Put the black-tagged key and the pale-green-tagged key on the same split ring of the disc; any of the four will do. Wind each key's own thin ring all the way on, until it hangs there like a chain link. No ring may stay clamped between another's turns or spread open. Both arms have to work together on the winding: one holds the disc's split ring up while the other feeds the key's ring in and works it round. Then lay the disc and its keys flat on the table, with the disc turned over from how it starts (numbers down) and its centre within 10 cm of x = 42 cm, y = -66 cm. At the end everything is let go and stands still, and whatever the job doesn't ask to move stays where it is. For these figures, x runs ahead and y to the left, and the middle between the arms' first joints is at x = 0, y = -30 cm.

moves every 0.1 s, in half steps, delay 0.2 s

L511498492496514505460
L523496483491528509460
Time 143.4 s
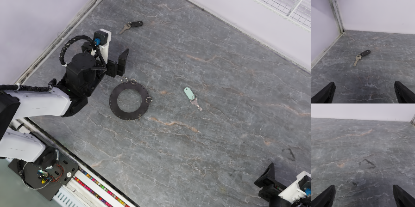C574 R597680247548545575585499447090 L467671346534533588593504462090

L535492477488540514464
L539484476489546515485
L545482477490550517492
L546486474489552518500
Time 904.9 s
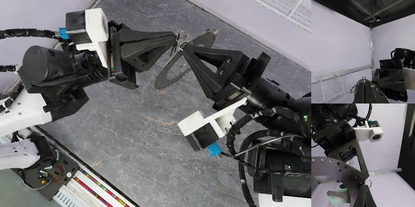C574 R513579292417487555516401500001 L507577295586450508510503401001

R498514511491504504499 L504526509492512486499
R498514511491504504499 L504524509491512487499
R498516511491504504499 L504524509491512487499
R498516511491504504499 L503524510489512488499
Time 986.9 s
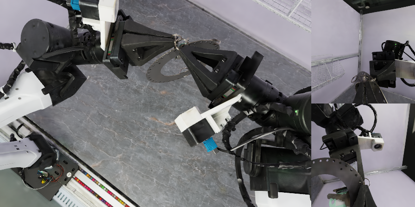C574 R512582293418489556517402506001 L508582297594467490488495401002

R500494497 L504508499
R499494498 L504508499
R499494498 L504508499
R500494497 L504508499
R500494497 L504508499
R500494497 L503508500
R499496498 L503508500
R499496498 L503508500
R500494497 L503508500500502503514
R500496497 L503508500500502503508
R500494497 L503508500498502501505
R500482497507502500499 L507518502495502506500
R501472494512502499499 L510526503493502508500
R501472494512502499499 L511526505493502510500
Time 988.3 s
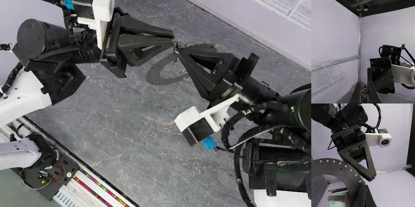C574 R512585293417491555518402511001 L507580297593464489488498401009

R501474494512502499499 L510526503493502510500
R501474494512502499499 L506526505493502508500
R502476496510502500499 L501522504495502506500
R502478496507502500499 L492520503
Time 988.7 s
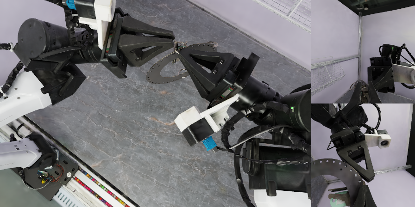C574 R512585293417491555518402510001 L507581297593465489488497401009

R502482496506502501499 L486518505
R500488497 L480516503
R502494499 L473510497
L471504494
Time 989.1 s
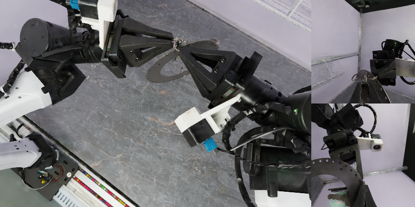C574 R512583293417489555517402506001 L507584298594468490487494401009

L471498491
L474498492504502495500
L476500491
L477502492
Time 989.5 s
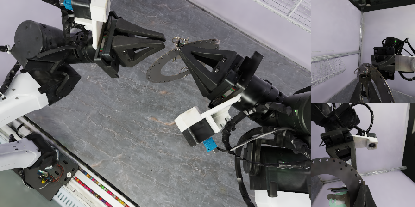C574 R512582293418488556517402505001 L503586299594469491488493401009

L477500492
L482496493
L487494492
L491494491
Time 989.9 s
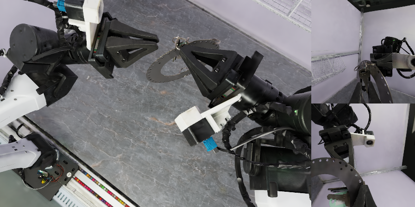C574 R512582293418488556518402506002 L501587299594468490487493401009

L492496493
L494496495
L494498495
L498498497
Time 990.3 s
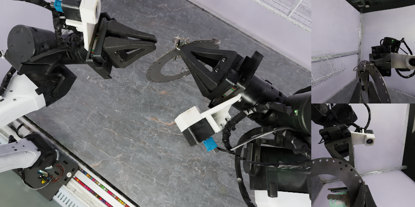C574 R512582293418488556518402506002 L500587299594468490487493401009

hold
hold
hold
hold
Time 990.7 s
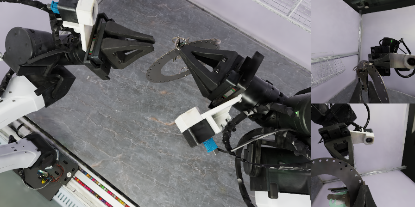C574 R512582293418488556518402505002 L499586298594467489487495401009

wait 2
L497504502500498503500
R502504499496500501499 L495506504
R506504498491502504499 L485512506499494508500
R509504496485504506499 L480520510499490513500
R517506493480506510499 L472530513499488518500
R522510493474506512499 L468538514498486521500
R531518495468508514499 L467548519496484525500
